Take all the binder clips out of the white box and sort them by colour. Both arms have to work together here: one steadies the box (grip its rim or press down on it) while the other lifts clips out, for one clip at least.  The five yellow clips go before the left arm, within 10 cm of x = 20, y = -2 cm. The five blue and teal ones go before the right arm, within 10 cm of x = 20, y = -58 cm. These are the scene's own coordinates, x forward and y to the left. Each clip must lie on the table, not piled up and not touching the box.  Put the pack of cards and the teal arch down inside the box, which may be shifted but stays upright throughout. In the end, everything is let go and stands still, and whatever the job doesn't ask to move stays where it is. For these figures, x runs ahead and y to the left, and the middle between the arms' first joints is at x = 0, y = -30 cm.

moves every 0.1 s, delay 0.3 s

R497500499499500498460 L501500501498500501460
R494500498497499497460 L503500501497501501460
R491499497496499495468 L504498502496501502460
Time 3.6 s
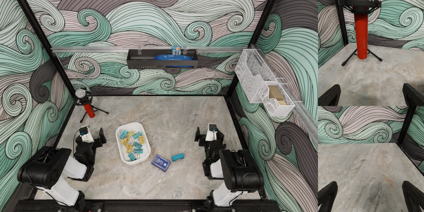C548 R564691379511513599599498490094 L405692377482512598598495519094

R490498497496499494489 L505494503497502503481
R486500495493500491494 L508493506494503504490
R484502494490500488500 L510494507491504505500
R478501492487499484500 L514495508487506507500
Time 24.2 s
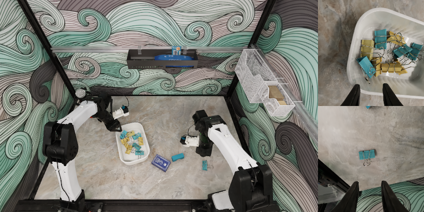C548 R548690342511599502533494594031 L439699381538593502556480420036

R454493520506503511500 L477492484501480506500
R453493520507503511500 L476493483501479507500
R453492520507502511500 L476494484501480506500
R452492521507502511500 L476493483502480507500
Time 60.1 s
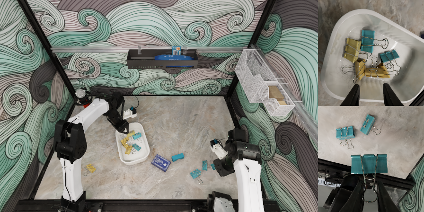C548 R566683319502599514595494532018 L450698378529595491564474428037

R498501499 L502504497
L501502498
hold
hold
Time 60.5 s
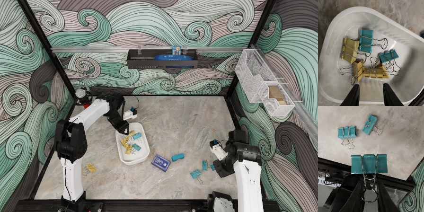C548 R565683318500599515594495534018 L451700377529595489563472428037

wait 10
R500509501497501500490 L500503499
R500519501494501501490 L501507498
R500532501490502502490 L502512497499499499500
R500539503489503503490 L504515499
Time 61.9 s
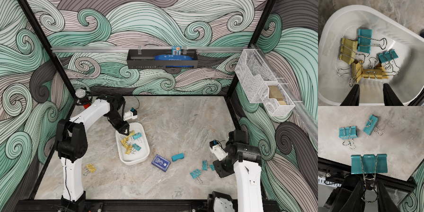C548 R565684318499599515594496534018 L451701376529595488563471428037

R500530505492503502490 L505510503
R500530507496503501490 L506511504502498499500
R500530508499502500490 L506511505503498498500
R500528506499502500490 L505511503502497499500
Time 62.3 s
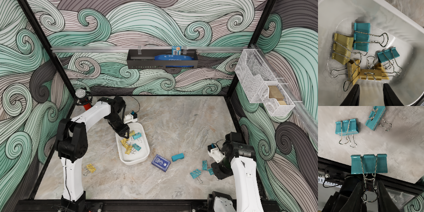C548 R564695317496600500595504532018 L451706373529594484563469429037

R500526507 L504511503502497499500
R500521509 L505508505503497499500
R499520508 L505507506503498499500
R499515506 L504505505502498499500
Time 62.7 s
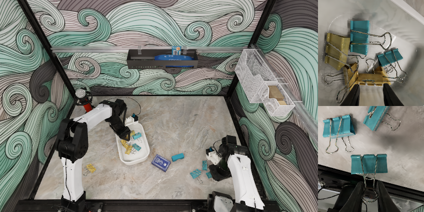C548 R564705317495600497595506530018 L451709372529594484563469429037

R499512506 L503503506502498499500
R499510505 L503504505
R499510504 L503505504
R498510503 L503506503
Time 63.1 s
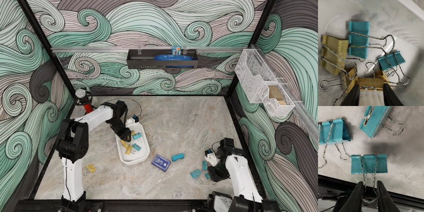C548 R564710318495600498596505529018 L452711373529594485563469428037

R498509502 L503506503
R498508503 L502507503
R499507504502499500490 L503507503
R499504503 L502506503
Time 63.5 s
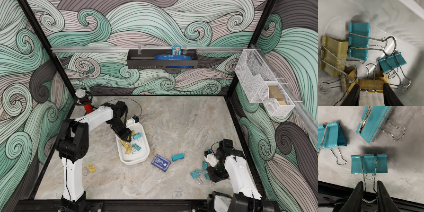C548 R564713319496600499596505529018 L453712372529595485563469428037

R499502502 L502504503
R498500502 L502503504
R498500502 L502503504
R498500501 L502503504
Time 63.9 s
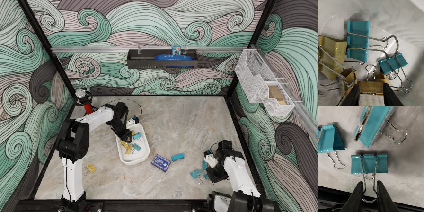C548 R564715320496600500596504529018 L453713372529595486563470428037

L502503503
R498500500 L502502503
L501502502
L500502501
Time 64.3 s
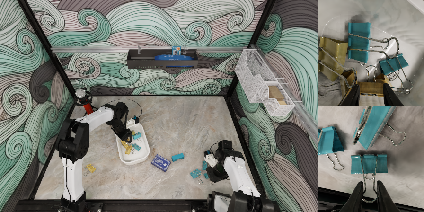C548 R564715320496600501596504529018 L453713373530595486563470429037

L500502501
hold
hold
hold
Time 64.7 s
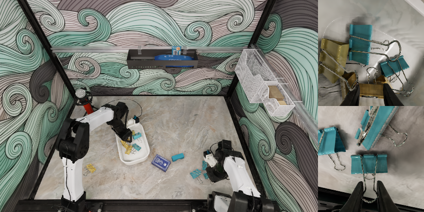C548 R564715320496600501595504530018 L453714373530594487564470429037

hold
R500500499500500500514 L500499500501500500463
R500500499500500500514 L500499500501500500463
R500500500500500500513 L500499500500500500482
L500499500500500500482
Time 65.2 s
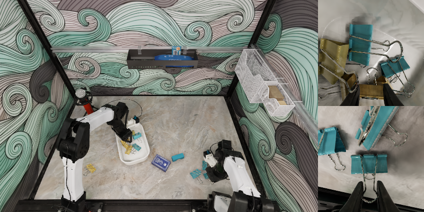C548 R564715320496600501595504530019 L453714373530594486564470430019

L500499500500500500482
hold
R500490500 L498491502502500499490
R501481500 L497483504
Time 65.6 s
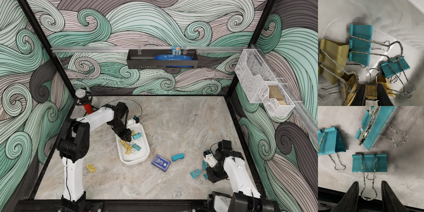C548 R564715320496600501595504530031 L453714373530594487564470429019

R501462500 L493465508505499498490
R502448502 L491448512508499497490
R490445505 L488430517511499496490
R478449506499500501500 L485420518513499496490
R467468508 L484423515512499496490
R465483510498503502500 L485433508509500497490
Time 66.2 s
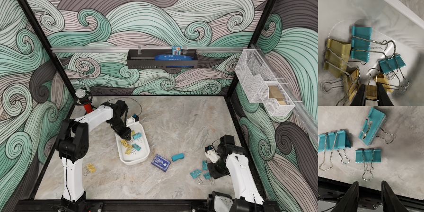C548 R564702324496600505595502531031 L452706376531594490564471429019

R466493513498505502500 L486444503507500498490
R466494518501506501500 L479454495505497500490
R465492525504506501500 L472459488505494501490
R466492527505506501500 L468462485505493503490
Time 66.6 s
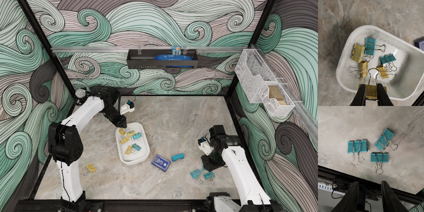C548 R552694327495600503593504537031 L449687382535594501565477428019

R467492530506506501500 L464475479505490505490
R466493531507506501500 L461491474503488508490
R466493531507505501500 L460504471501487509490
R466492532508504501500 L459505476504485510490
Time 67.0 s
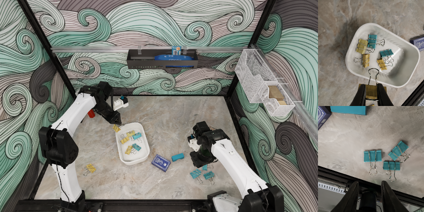C548 R541693331494600502593505537031 L442677379534594507569480431019

R465492533508504501500 L458503480506485510490
R465492533508503501500 L459502481507485510490
R464493533508503501500 L458501482507484509490
R464493534508503501500 L459503481507484510490
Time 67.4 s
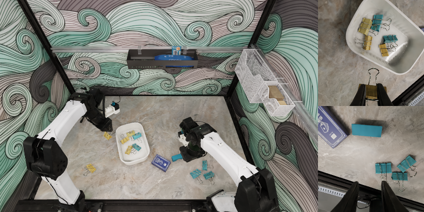C548 R529693338492600505593506537031 L431681367526596506578483440019

R466492533508503500500 L461504482507485509490
R465492534508503500500 L466502486507487509490
R464492534508503500500 L470501490507489508490
R466493532508503500500 L473500493506490507490
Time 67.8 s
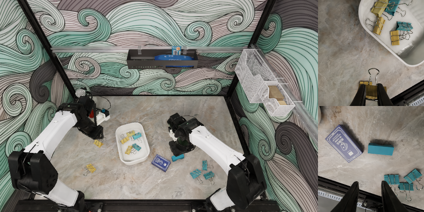C548 R517692345490599508593506537031 L421684358518598511587489452019

R465494532508502500500 L480498497505493506490
R465494532508502500500 L486496501505495505490
R466494532508502500500 L490495503505497504490
R465494532508502500500 L491495503504498503490
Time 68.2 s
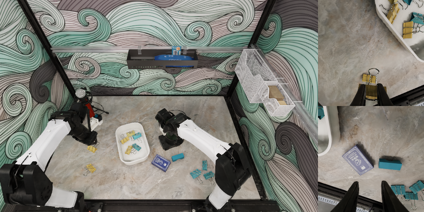C548 R505691352490599512592505538031 L414686354512598514591494460019

R464494532508502500500 L492495502504498503490
R465494531508502500500 L492495502504498503490
R466496530507502500500 L493496502503499503490
R467497529506502499500 L495498501
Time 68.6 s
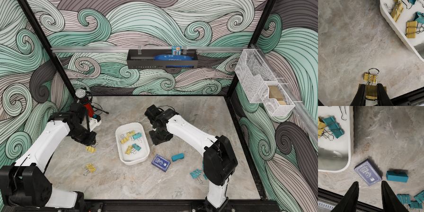C548 R493690360488598516592505539031 L414686355511598516592496461019

R469497528506502498500 L497500501
R468499528506501498500
R469501527506501497500
R473502525505502497500
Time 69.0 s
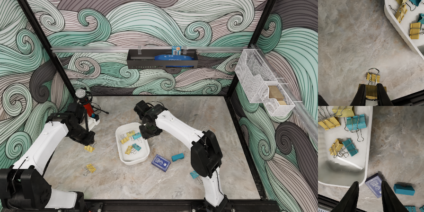C548 R480688368485597520592506540031 L412684355509598519592499462019

R480510521504502496500
R488515517503502495500
R493516514503502495500
R495516513503502496500
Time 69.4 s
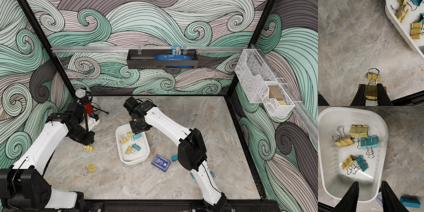C548 R469689375484596524591505541031 L412684355509598519592499462019

R497515512503502496500
R497513512504502497500
R497509512504502498500
R498508511504502498500
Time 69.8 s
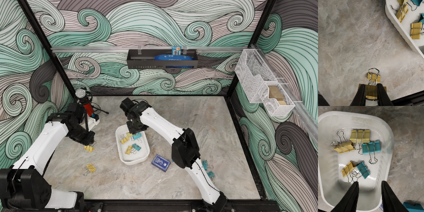C548 R467694376487596523591503541031 L412684355509598519592499462019

R497509512504502498500
R496511512505502498500
R495512513505502498500
R496510512505502498500
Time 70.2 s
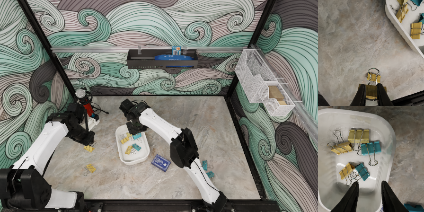C548 R466696377488597522591502541031 L412684355509598519592499462019

R497508511504502498500
R498506511504502499500
R498503511505502499500
R499502511505502499500
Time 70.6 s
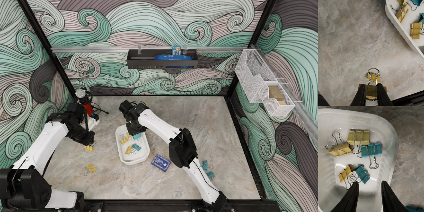C548 R466698377489597522591501540031 L412684355509598519592499462019

R499502510505502499500
R499502509504501499500
R499502506
R499501504
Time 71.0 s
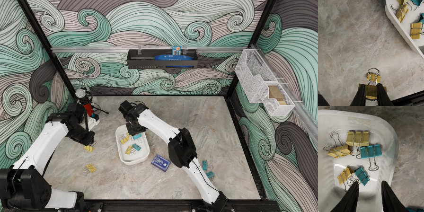C548 R465699378490596524592500540031 L412685355509598519592499462019

R499499502
R499498501
hold
hold
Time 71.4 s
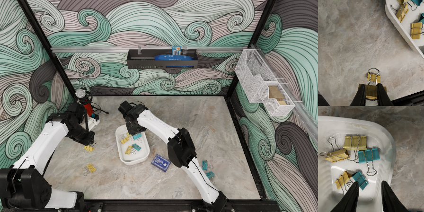C548 R465700380491596527592498539031 L412685355509598518592499461019

hold
R500505499498500499506 L500510500
R500510499497501498506 L500521499501500501490
R501517499496501496500 L500535498502500501490
R503523497494501495500 L500542499503500502490
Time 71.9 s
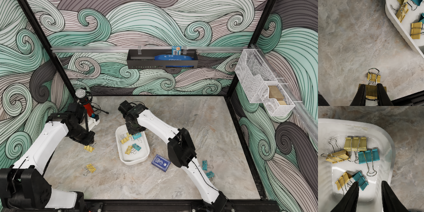C548 R465699380490596527592498539034 L412685355509598519592499461019

R505522496494501494500 L499536503506500502490
R507522494494501494500 L499533507507500502490
R508521493494501495500 L498532508506500502490
R509521492495501495500 L498532507505500502490
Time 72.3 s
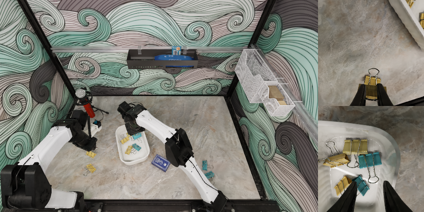C548 R464705381493597525592497539037 L412699352508599514592498462019

R508518493495501496500 L498523507504500503490
R507509494497501498500 L498521506503500502490
R504499497500501500500 L498518505503500502490
R503494498501501501500 L498519502502500502490
